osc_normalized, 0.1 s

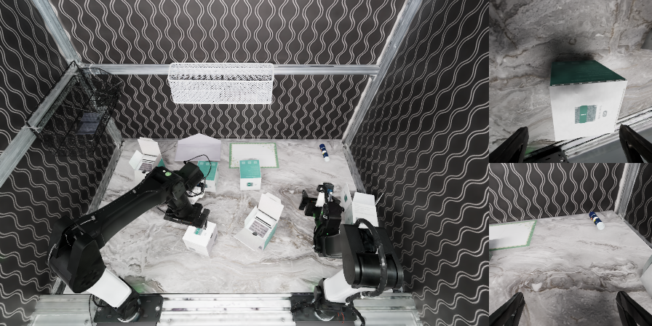R 368 -335 96, 96 -7 -28, -9 -99 -7, 92. L 232 121 138, -4 -14 -99, -30 -94 15, 92. Camera -123 -47 895, 63 -1 -78, -1 -100 1

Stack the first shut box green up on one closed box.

[0.000, 0.000, 0.000, 0.000, 0.000, 0.000, -1.00, 0.000, 0.000, 0.000, 0.001, 0.002, -0.006, -0.99]
